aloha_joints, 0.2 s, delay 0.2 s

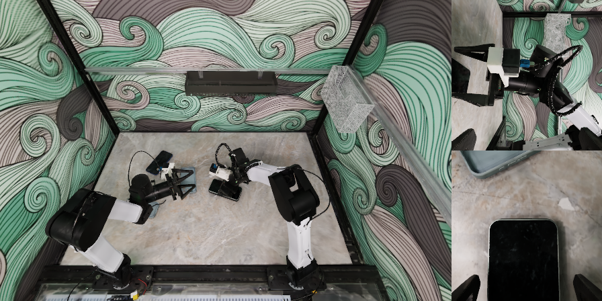R joints 27 116 71 -22 -22 -38, 368 -44 37, 18 51 -84, 94 -34 -1, 86. L joints -16 95 23 70 49 -90, 309 80 178, 42 -91 -2, 2 -1 100, 92. Camera -137 -51 883, 65 0 -76, 0 -100 0
[-0.283, 1.652, 0.404, 1.215, 0.852, -1.566, 0.99, 0.474, 2.022, 1.248, -0.378, -0.392, -0.665, 0.92]

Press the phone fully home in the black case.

[-0.283, 1.653, 0.404, 1.215, 0.852, -1.566, 1.00, 0.475, 2.022, 1.246, -0.392, -0.391, -0.664, 0.93]
